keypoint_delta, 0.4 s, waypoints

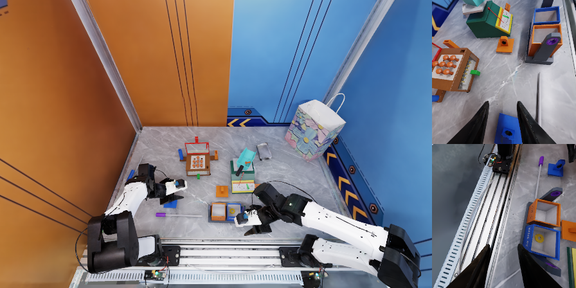R 114 761 209, -62 77 -15, -24 0 97, 43. L -167 781 367, 67 69 26, 18 19 -97, 44. Camera 879, 0 76 64, 100 0 0

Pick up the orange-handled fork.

R500500500501500496498500504 L441464541354565483359571475
